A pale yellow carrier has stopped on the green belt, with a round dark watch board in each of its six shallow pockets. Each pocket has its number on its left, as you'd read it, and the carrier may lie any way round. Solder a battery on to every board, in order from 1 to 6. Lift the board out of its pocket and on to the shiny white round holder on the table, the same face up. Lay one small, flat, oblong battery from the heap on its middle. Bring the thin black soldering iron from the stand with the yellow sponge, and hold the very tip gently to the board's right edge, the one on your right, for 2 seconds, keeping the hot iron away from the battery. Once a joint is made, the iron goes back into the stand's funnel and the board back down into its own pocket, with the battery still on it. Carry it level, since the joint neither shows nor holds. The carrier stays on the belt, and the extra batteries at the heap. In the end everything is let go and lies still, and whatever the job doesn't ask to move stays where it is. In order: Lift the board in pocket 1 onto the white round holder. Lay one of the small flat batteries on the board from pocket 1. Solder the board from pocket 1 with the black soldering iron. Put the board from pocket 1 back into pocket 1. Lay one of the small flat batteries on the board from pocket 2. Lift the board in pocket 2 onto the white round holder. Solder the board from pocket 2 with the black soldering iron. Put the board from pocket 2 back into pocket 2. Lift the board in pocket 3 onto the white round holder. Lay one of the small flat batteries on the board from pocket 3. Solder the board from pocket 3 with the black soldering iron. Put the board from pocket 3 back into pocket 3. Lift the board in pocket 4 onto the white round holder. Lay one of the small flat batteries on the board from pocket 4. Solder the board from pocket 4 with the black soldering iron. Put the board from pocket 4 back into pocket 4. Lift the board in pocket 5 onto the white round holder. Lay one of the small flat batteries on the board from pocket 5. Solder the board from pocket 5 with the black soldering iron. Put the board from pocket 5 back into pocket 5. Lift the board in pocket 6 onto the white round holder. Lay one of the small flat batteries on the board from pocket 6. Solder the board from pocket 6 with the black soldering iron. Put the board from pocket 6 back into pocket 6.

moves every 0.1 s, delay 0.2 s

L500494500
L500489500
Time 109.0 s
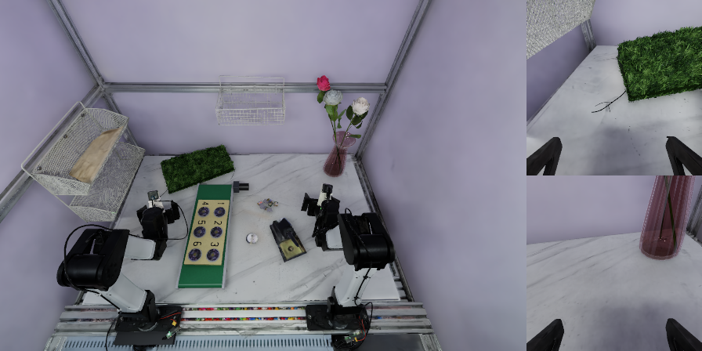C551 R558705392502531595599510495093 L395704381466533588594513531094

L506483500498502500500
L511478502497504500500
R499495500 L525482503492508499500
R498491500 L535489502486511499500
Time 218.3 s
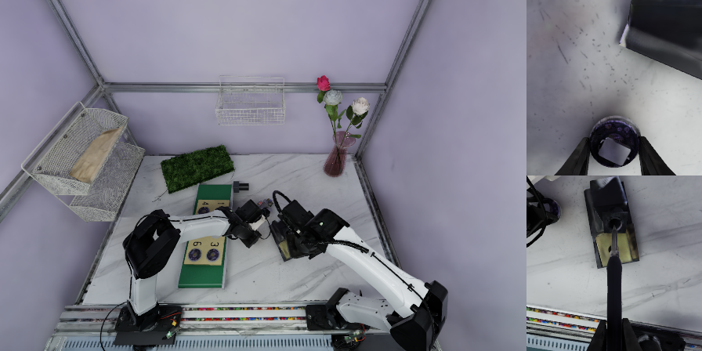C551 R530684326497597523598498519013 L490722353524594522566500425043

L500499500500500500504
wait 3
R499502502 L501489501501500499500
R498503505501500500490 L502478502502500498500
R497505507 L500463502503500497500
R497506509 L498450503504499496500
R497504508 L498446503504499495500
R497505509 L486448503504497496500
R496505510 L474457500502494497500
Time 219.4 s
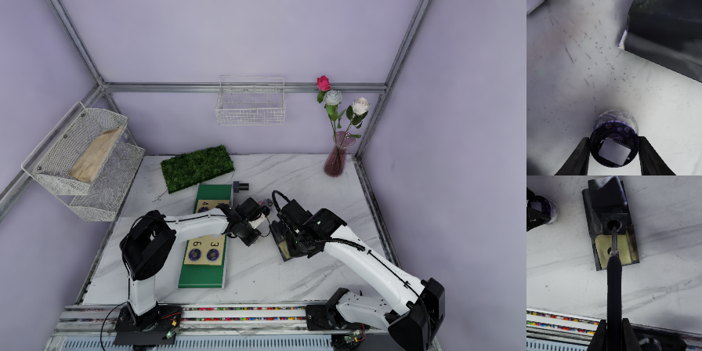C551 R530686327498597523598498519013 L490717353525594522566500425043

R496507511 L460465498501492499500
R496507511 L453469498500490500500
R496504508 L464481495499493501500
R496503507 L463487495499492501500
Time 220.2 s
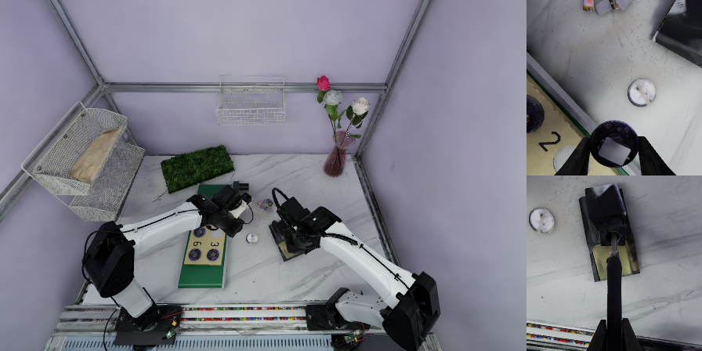C551 R529690331498597524598497519013 L474701355524593528575500434043

R496504507 L466493496500492499500
R496505508 L471497495500494500500
R496505508 L477501496500495500500
R496506509 L480511495499496500500
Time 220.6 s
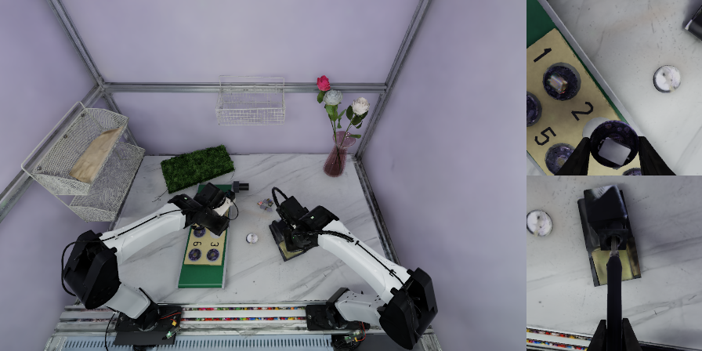C551 R529692333498597523598497519013 L462699355521593530581500442043

R496505509 L485515497
R496504508 L493515499
R497503506 L498510502502500498500
R497503506 L500507504
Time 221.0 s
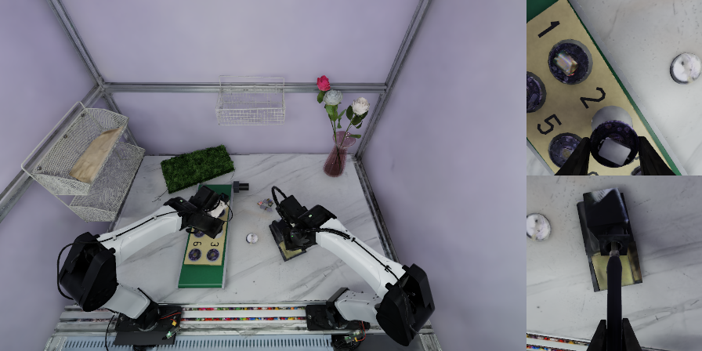C551 R529694335498597523598498519013 L456704353518594528583500445043

R497503505 L501506504502500498500
R497504505 L500510501
R497504505 L499512500499500500500
R497503504 L498509499
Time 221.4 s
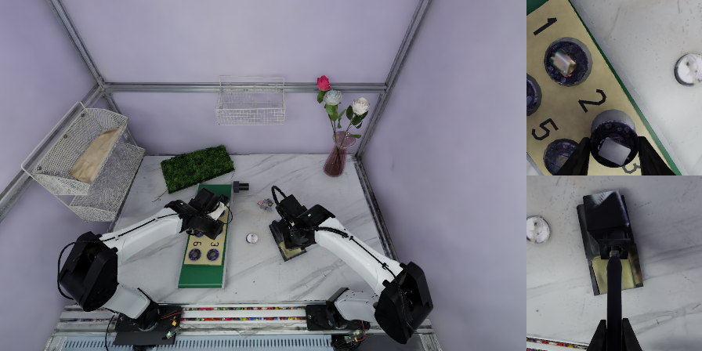C551 R528695336498597523598498519013 L456706354519594529584500445043

R498504504 L499508500
R499506503 L498507499499500500500
R499505502 L498506499
R499503501 L498505499
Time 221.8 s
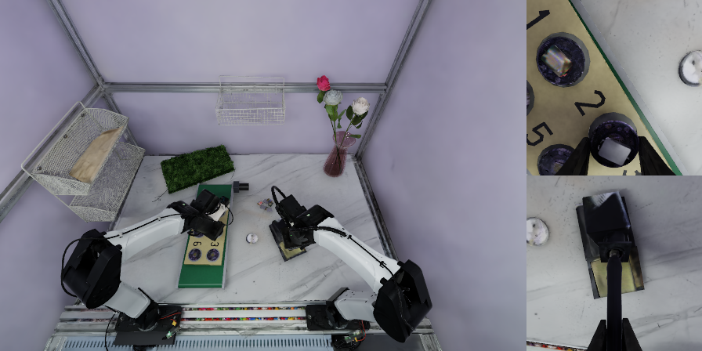C551 R528696337497597524598498519013 L456708354518594528584500445043

L498503499
L498502499
L498501499
L498501499
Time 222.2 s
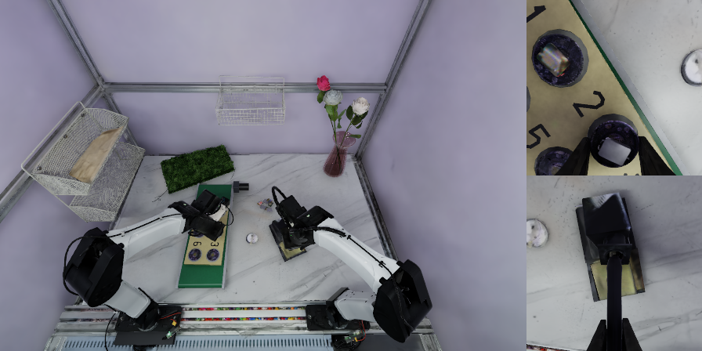C551 R528697338497597524598498519013 L456709354517595527584500445043

L498502499
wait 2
L501498501
L501497501
L501498500
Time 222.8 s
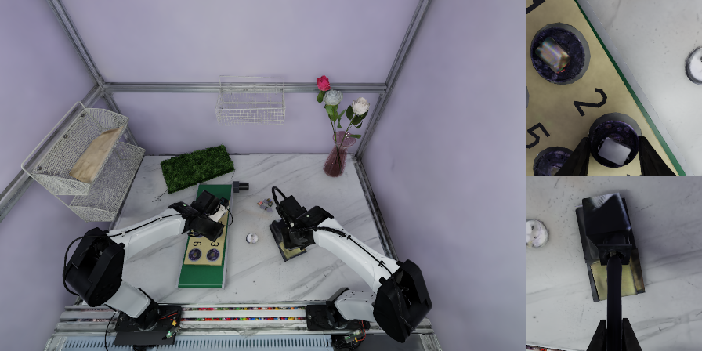C551 R528697338497597524598498519013 L456710354517595527584501446043

L500498500
R500500500499501500529 L500499500
R500500500499501500529 L500501500500500500500
R500500500500501500523
hold
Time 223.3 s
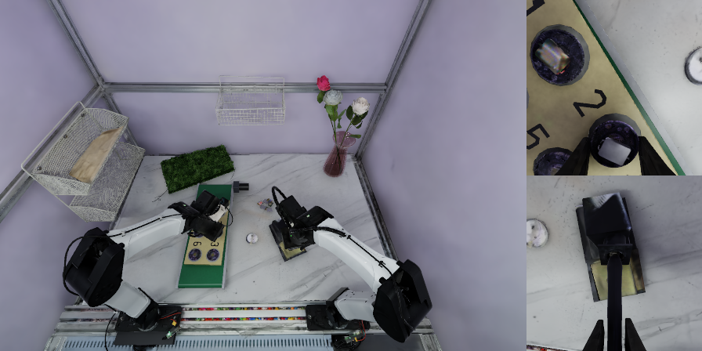C551 R528697338497597524598498519029 L456710354517595527584500445043

L500501499499500500515
L500501499499500500515
L500501499499500501511
hold
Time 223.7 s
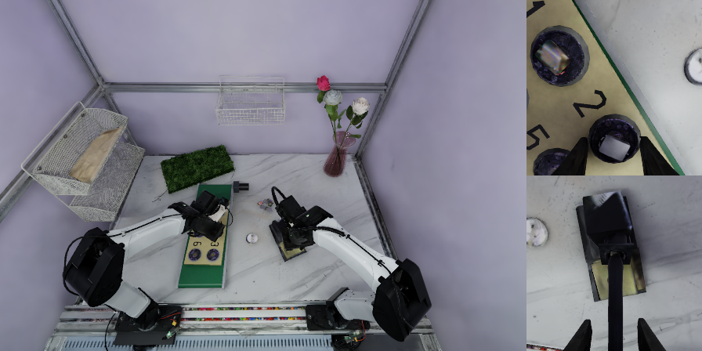C551 R528698337497597524598498519040 L456710354517595527584500445052

hold
hold
R500492501
R500485501
R500470501502499501500
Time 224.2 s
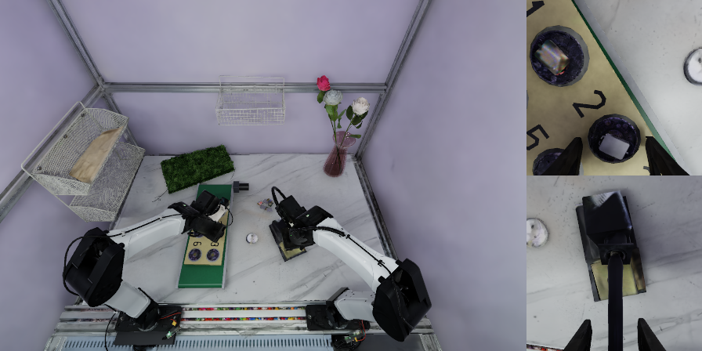C551 R528698337497597524598499519040 L456710354518595527584500445057

R499457503503499501500
R500460503
R499466508501495500500 L501489502502500499500
R499474512499492498500 L501477503504500497500
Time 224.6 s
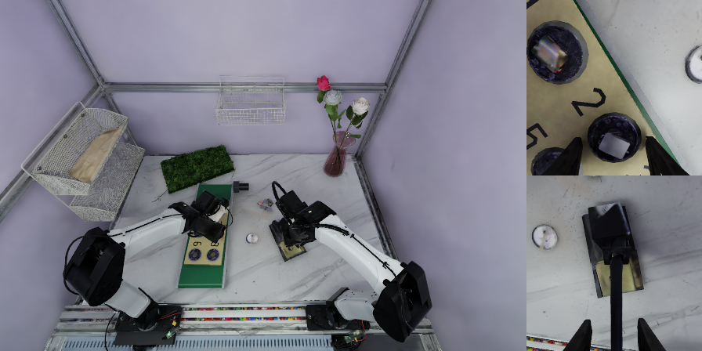C551 R527690339495596526598500519040 L456711353517595526584500445057

R494488524498487498500 L501465501506501496500
R488501532498483498500 L501454498507501495500
R489509528498484499500 L502457497507501496500
R485512532500482500500 L501470490505503497500
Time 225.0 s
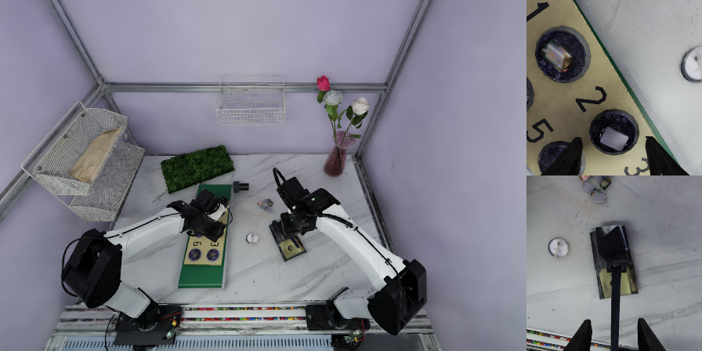C551 R526682345494596527597499523040 L456707353518595527584500445057

R481510537503481503500 L500485482502504499500
R478511544504480503500 L499493475500506500500
R481508536504483503500 L498497478500505500500
R481509537504483503486 L497501473500506500500
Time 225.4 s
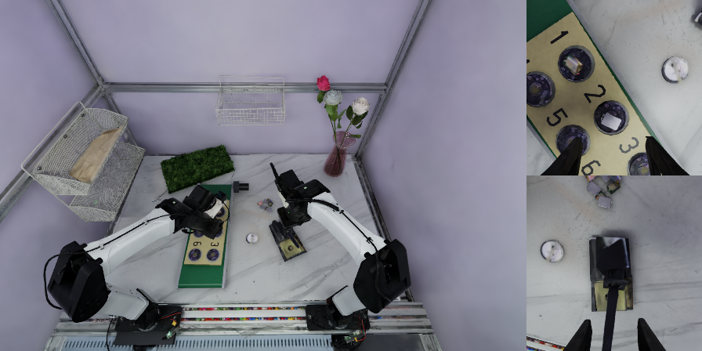C551 R524688353494597522593497536040 L456697352522592532583500444057

R480509539504482504486 L498503469500507500500
R479512545504480504492 L499503464500508500500
R482511537503483504500 L499501472501506499500
R482511536503483503500 L499502476501505499500
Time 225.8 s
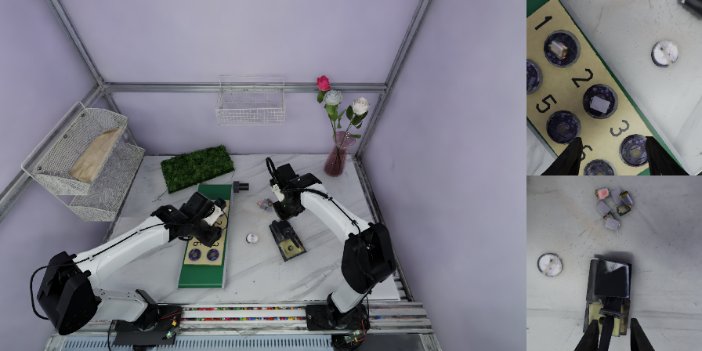C551 R521693363490597522587498549027 L456697344523593530579500439057

R480511537503482503500 L498505478500505500500
R478514543504481504500 L499506475500505500500
R483513534503484503500 L499504480500504500500
R484515533502483503500 L498509485
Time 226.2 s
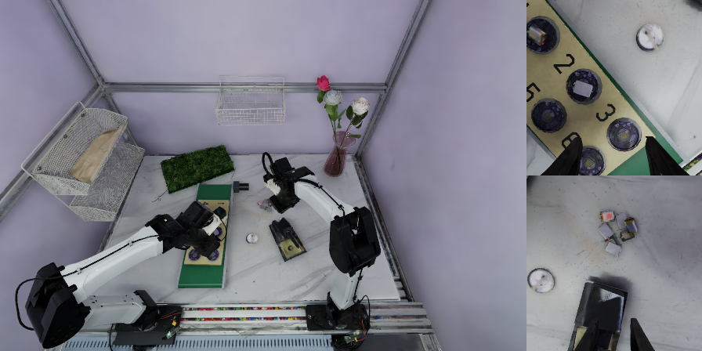C551 R517698374486597521580498560027 L456697337525592529575500434057

R482515535502482503500 L498515490499501501500
R480518541502481504500 L498521491
R482523539501481503500 L500519495499500501500
R484523533500482502500 L502517499
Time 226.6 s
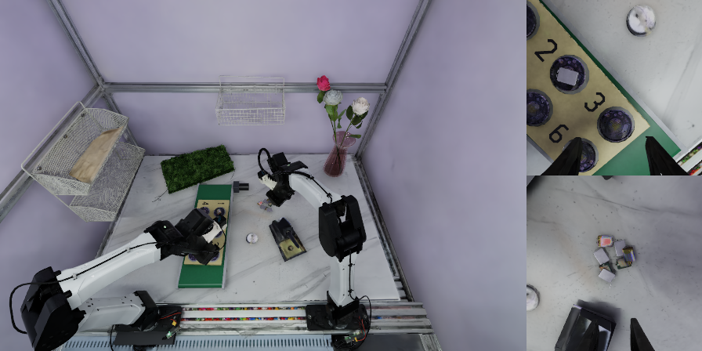C551 R513703385483596520571498571027 L456700332524593526573500431057

R485519527500484502500 L502514502500499500500
R488518516499488502500 L502511502
R492518507498491502500 L501508501
R495519502498493502500 L501506501500499500500
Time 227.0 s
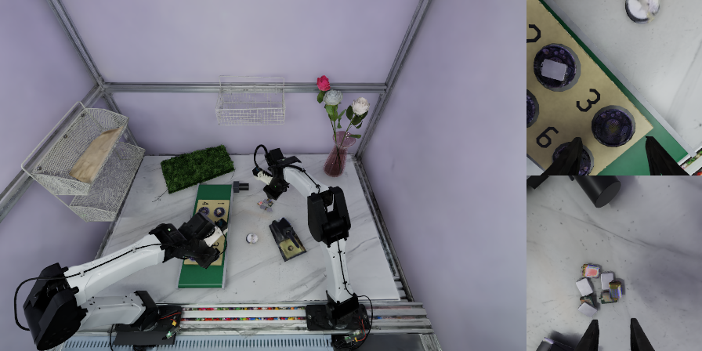C551 R509710396480596519561497580027 L455705331523594524572500431057

R495518503498494502500 L500506500
R495517504499495503500 L500506500
R495516503498496502500 L500503500
R495516502498497502500 L501502500
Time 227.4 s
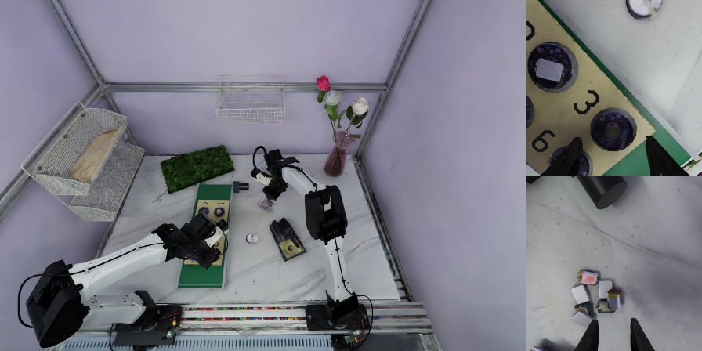C551 R509713397479596517557497582027 L455707331522595523572500431057

R496517501498497502500 L501503501
R496518501498497502500 L501503501
R496517500498497502500 L501502501
R497517499497497502500 L500503500
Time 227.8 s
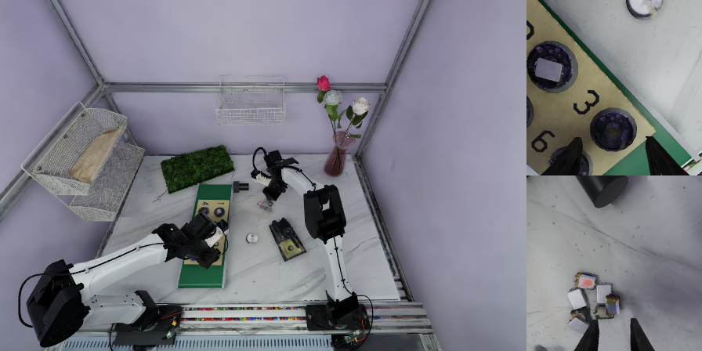C551 R508715398479596517556498583027 L456707331522595523572500431057

R497516498497497502500 L499502499
R497514498497497502500
R497513497497497502500
R497513497497498502500
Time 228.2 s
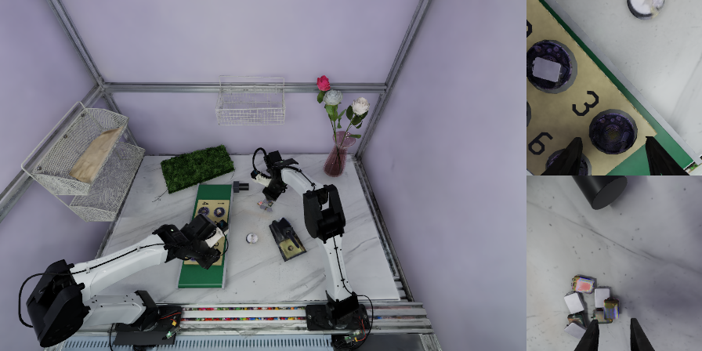C551 R508716398478596518556497583027 L455708331522595523573500431057

R498511497497498501500
R499508498
R499502499
hold
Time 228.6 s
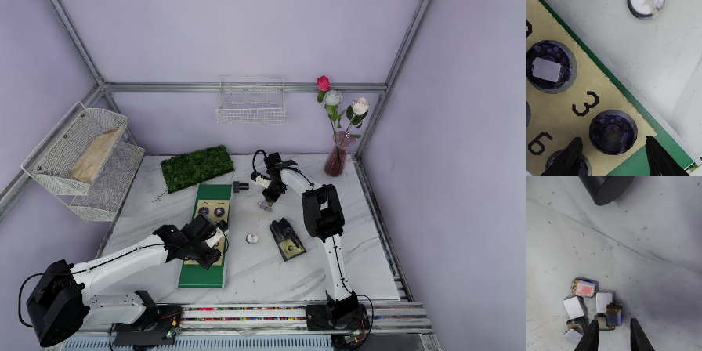C551 R508719398477596515555500584027 L456708331522595524573500432057

R500497501
R500498501
R500498501
R500498501
